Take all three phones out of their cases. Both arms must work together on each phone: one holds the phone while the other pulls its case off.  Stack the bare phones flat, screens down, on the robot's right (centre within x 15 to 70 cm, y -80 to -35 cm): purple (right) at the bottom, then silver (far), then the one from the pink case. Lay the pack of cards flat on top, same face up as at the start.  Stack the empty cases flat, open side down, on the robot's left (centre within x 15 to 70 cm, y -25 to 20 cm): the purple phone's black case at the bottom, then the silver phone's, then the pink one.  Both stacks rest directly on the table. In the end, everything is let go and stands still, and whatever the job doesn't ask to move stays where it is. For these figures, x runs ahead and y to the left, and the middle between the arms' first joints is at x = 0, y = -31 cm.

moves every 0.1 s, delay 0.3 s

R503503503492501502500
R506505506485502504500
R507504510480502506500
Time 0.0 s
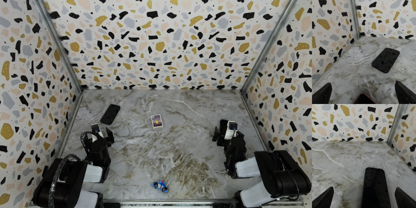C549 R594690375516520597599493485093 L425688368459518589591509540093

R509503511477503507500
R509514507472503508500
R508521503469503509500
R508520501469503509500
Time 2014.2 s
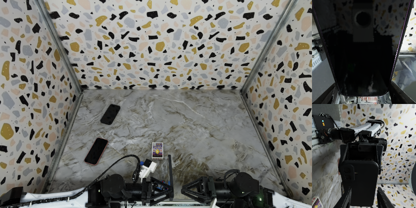C549 R524661289400503500497400500039 L514662290600502500502400501074

R500502498
R500501499
hold
hold
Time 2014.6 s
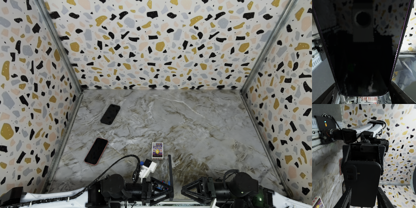C549 R524662289400505499495400500039 L514662290600502500502400501074

hold
hold
R500500505494502503493 L500500507500499500490
R500500510489503505493 L499500513500498500490
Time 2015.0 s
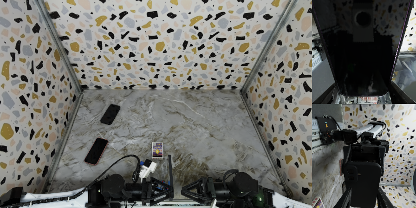C549 R524662289400505499495400500039 L514662290600502500502400501074

R500497515485504508495 L499499518500497499490
R500490517483505511500 L499497516501498499490
R499486516482504512500 L500496514
R499486515481504512500 L499492513501500497490
R499485516481504512500 L499489513502500496490
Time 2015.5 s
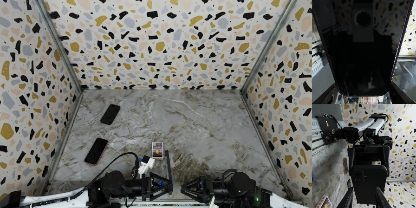C549 R524665292400504502496401509033 L514663295600503506503400502074

R499485516481504513500 L500486513503501495490
R500485517481504513500 L500485514503501494490
R500485517481504513500 L501483514504501494490
R500483517482504513500 L501482513504501494490
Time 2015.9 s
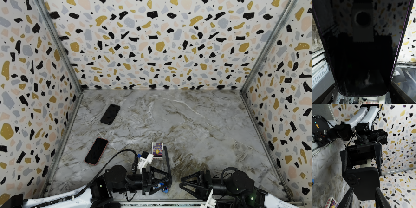C549 R523664297400498508504404527033 L513666302599507510507400504074

R500483517482505513500 L501480513505501494490
R500483518482505513500 L501479514505500494490
R501484520481506512500 L502477515506500493490
R501485522481507512500 L502476515506500493490
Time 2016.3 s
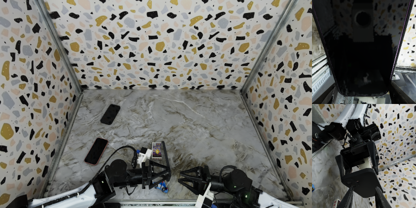C549 R523664302401493513512411544033 L512668309599508513507400506074

R502485523481508512500 L502476516506500493490
R502485523481508512500 L502476516506500494490
R502485524481508512500 L502476516507500494490
R501484524481508512500 L502477517507500494490
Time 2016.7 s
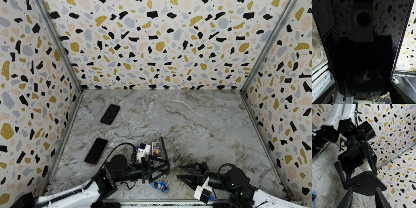C549 R522663307402490518519422560033 L512669315598508517507401508074

R501484524481508511500 L502478517507500494490
R501481524482508511500 L502479517507500495490
R500478525482509512500 L503478517507500495490
R499474526483509512500 L503478517507500495490
